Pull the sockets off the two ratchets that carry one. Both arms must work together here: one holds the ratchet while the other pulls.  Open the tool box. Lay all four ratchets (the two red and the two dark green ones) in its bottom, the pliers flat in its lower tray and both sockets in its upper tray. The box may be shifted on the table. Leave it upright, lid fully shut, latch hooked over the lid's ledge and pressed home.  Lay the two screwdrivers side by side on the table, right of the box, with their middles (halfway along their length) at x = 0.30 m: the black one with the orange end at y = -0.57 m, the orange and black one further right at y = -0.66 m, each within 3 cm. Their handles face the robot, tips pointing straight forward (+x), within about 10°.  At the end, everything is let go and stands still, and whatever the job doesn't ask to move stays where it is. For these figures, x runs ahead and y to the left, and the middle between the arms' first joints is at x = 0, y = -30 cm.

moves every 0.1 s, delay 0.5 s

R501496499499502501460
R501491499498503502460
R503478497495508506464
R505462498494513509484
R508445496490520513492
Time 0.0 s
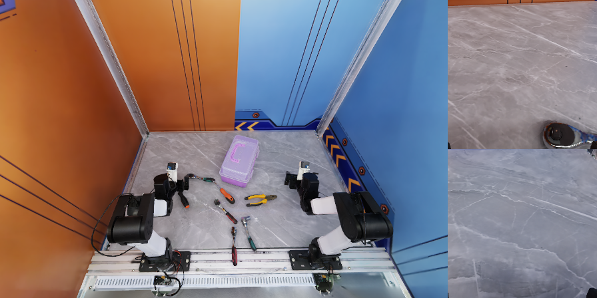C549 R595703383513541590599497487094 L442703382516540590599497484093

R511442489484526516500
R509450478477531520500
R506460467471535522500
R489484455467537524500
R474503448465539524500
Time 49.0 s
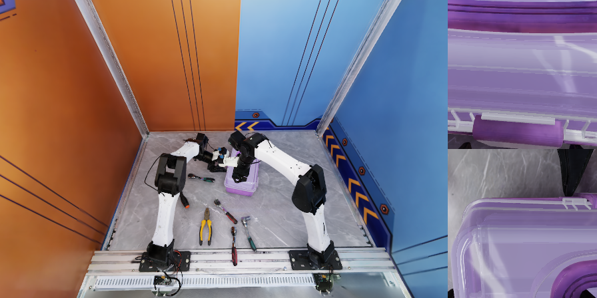C549 R516687372481598508522496598080 L504704395585552490487503401066

R501516487493499497500 L502511497496501498500
R501516487493499497500 L501508497
R501516487493499497500 L500504499
R501516487493499497500
R501516487493499497500
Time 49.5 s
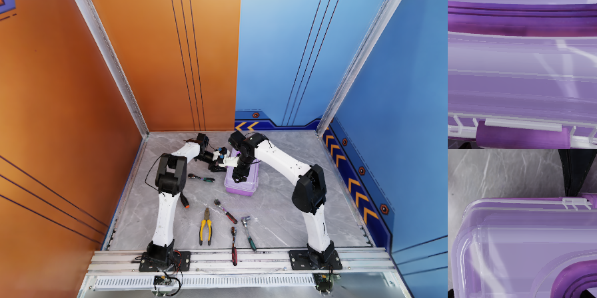C549 R516687372481598508522496598080 L505705395586550489487502401066

R501516487493499497500 L499500500500500500460
R501516487493499497500 L499500500500500500460
R501516487493499497500 L499500499500500500460
R501516487493499497500 L500501499500500501460
R501516487493499497500 L500501499500500501460
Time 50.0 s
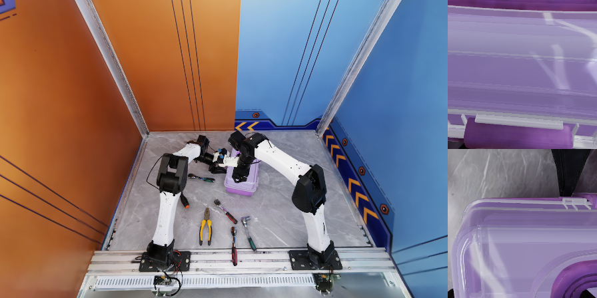C549 R516687372481598508522496598080 L505707395587549488486500401066

R501516488493499497500 L499501499500500501460
R501516487493499497500
R501516487493499497500
R501516488493499497500
R501516488493499497500
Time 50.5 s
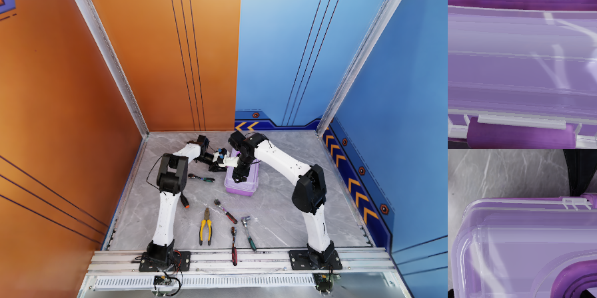C549 R516687372481598508522497598080 L505707395587549488487500401045

R501516487493499497500 L498500499501500506490
R501516487493499497500 L496500500502499512490
R501516488493499497500 L494499501504499517490
R501516488493499497500 L492499502505499522490
R501516488493499497500 L490498502506499525490
R501516488493499497500 L489498503506499525490
R501516487493499497500 L488495503504499517490
R501516487493499497500 L488492503502499508490
R501516487493499497500 L490493502500499499490
R501516487493499497500 L493494501499500493490
R501516488493499497500 L496494500499500493490
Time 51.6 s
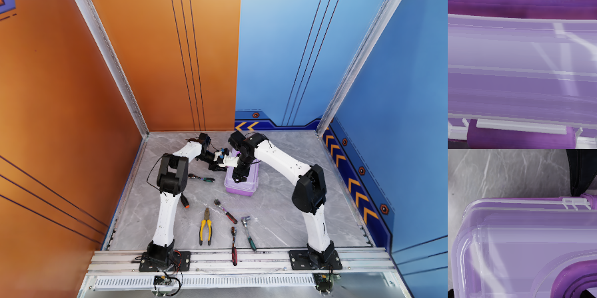C549 R516687372481598508522497598080 L504707395578562490486501401045

R501516488493499497500 L498496499499500495490
R501516488493499497500 L500497499
R501516488493499497500 L500497499
R501516488493499497500 L500497499
R501516488493499497500 L500498499
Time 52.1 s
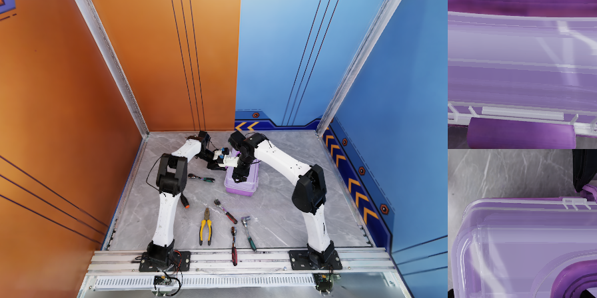C549 R516687372481598508522497598080 L501706396577563490486501401045

R501515488493499497500 L500497499
R501516488493499497500 L500498499
R501516488493499497500 L500497500
R501516488493499497500 L500498500
R501516488493499497500 L500498500
R501516488493499497500 L500498500
R501516488493499497500 L500498500
R501516488493499497500 L500498500
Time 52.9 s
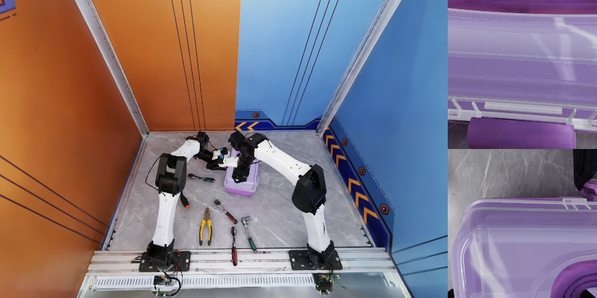C549 R516687372481598508521497598080 L501705396579561490487501401045

R501516488493499497500
R501516488493499497500
R501516488493499497500
R501516488493499497500
R501516488493499497500
R501516488493499497500
R501516488493499497500
R501516488493499497504 L500499500500500500520
R501516488493499497500 L500499500500500500520
R501516488493499497500 L500499500500500500519
R501516488493499497500 L501498504
R501516488493499497500 L501498505
R501516488493499497500 L501498505
R501516488493499497500 L501498505
R501516488493499497500 L501498505
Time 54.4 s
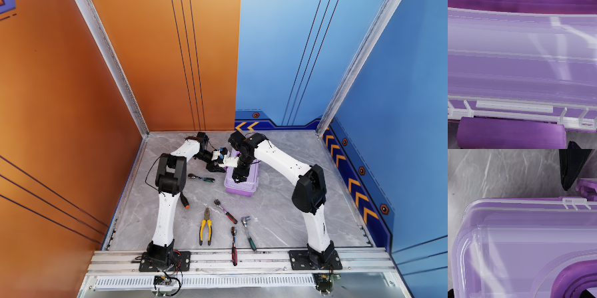C549 R516688372481598508521497598079 L501705394579561488486498401064

R501516488493499497500 L501499504
R501516488493499497500 L491492504
R501516488493499497500 L482484504
R501516488493499497500 L480481503
R501516488493499497500 L481483500499498500500
